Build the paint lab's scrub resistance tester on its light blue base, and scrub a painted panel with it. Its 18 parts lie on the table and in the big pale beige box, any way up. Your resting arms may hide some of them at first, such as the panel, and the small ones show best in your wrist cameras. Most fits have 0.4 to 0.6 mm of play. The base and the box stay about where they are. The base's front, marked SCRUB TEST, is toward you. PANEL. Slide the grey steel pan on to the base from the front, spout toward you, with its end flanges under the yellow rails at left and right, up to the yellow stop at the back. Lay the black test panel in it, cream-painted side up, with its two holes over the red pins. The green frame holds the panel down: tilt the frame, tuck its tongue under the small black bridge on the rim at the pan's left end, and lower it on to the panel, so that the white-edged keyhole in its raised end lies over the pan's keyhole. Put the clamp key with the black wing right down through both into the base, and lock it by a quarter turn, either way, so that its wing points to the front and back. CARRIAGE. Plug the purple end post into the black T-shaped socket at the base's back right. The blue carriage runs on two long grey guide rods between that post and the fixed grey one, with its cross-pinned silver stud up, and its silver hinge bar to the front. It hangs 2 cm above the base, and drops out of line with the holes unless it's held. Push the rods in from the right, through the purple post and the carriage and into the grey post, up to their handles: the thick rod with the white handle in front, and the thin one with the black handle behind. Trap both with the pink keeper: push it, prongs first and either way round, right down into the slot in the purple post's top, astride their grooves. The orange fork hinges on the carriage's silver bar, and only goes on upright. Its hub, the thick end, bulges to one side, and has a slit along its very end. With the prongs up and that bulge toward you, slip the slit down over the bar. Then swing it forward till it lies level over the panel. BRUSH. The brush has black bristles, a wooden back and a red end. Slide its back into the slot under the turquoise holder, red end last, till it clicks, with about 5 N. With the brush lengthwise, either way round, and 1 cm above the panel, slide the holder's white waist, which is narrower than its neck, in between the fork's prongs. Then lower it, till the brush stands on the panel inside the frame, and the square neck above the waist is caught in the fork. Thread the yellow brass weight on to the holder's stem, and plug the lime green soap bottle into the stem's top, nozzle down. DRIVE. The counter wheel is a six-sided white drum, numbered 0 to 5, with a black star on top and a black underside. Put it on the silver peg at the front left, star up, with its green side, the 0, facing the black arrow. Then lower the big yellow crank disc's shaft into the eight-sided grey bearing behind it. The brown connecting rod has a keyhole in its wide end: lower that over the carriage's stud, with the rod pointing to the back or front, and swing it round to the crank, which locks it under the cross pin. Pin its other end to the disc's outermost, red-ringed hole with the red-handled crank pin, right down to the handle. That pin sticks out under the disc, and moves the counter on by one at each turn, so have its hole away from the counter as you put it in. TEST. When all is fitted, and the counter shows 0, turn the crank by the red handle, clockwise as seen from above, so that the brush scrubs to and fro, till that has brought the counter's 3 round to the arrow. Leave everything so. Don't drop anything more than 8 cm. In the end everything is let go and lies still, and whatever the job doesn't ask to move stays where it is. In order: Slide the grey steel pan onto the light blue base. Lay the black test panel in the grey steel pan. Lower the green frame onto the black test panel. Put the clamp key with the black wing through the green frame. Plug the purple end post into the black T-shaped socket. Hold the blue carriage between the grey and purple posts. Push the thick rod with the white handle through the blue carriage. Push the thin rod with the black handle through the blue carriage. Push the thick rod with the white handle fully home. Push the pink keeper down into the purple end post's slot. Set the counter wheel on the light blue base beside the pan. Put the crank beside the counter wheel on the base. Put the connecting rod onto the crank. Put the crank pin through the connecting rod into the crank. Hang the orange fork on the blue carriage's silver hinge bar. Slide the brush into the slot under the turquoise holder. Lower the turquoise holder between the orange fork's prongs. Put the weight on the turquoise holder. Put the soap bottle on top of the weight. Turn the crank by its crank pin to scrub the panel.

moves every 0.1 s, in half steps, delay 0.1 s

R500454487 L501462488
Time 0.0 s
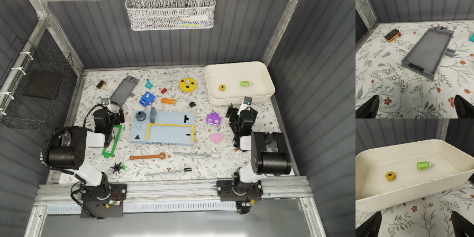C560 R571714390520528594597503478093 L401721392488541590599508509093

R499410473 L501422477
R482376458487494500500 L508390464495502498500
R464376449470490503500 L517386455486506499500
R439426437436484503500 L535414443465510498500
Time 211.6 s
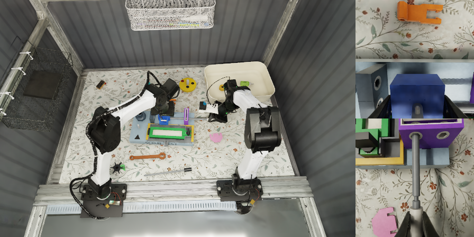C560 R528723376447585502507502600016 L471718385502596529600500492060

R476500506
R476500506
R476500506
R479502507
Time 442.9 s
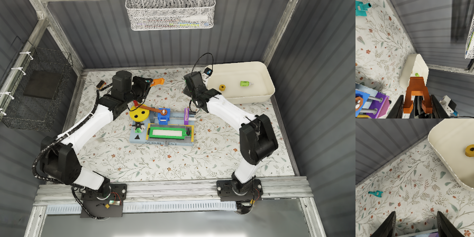C560 R515696405498563578588538471054 L459675396547545576539412528031

R621530492454432443500 L506586406452564605490
R622520503459438456500 L495582405454562604490
R625522513462446466500 L485572408458558600490
R607530513466458475500 L484558418464552590490
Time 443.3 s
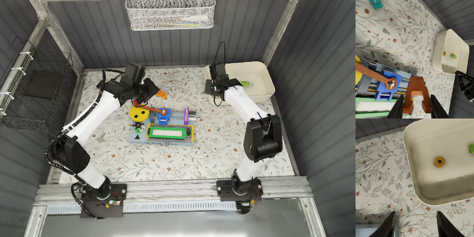C560 R539698407500577563599510488054 L464681388539575553579443522031

R587532510471466484500 L486548431469548582490
R552524504477474492500 L491542446475544572490
R531514506484480495500 L495536457481540567490
R509508504490484498500 L508542468486536555490
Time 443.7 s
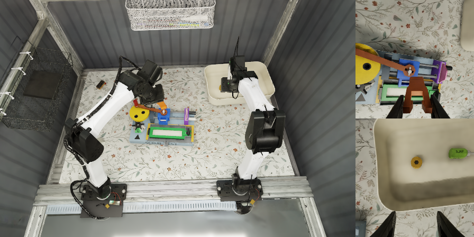C560 R556701410501584554600501497054 L468686382522591536597475506031

R501508502493490499500 L522546477490530544490
R496508500493492499500 L507550478491520534490
R497508499494494501500 L490548478489512526490
R498506501494496501500 L477536478491506521490
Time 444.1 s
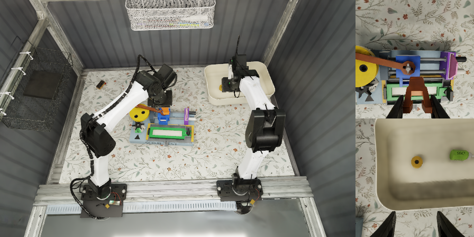C560 R556701410499585553600500502054 L474692380512595530599490492031

R496506502494496501500 L474530480492504518490
R498506501 L478520484495504516490
R500504500 L482510487498502513490
L484504491499502512490
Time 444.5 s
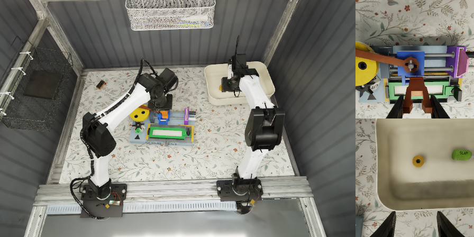C560 R555702410498586551600500504054 L473696378508596527599494491031

L485502490498502510490
L485502490498502510490
L484500488498502510490
L484500488498502510490
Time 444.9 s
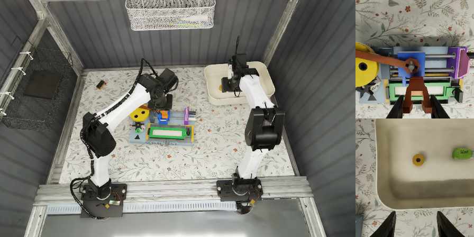C560 R556702410498586550600500504054 L472696378507596528599495491031

L488500490498502508490
L491498491
L494498494
L498496496
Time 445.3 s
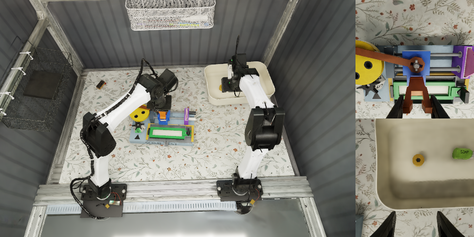C560 R556702410498586550600500504054 L470697378504596527600499491031

L502496499
L503496501
L504496503
L504496503
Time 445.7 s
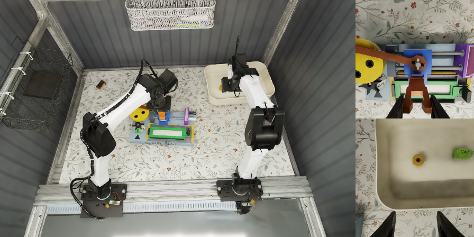C560 R556702410498586550600500504054 L470697377503596526600500490031

L504496503
L504496503
L504496503
L504496503
L503496501
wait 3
L502506499496500497490
L504512498492502498490
L504516498489502497490
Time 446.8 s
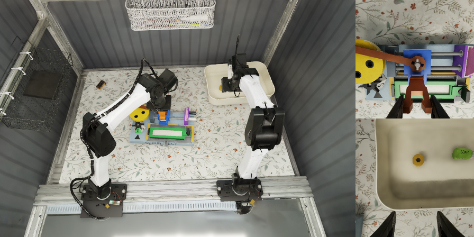C560 R556702410498586550600500504054 L470697377504596526600499490031

L505516497490502498490
L503518496491500500490
L501522497489500501490
L499522498490500503490
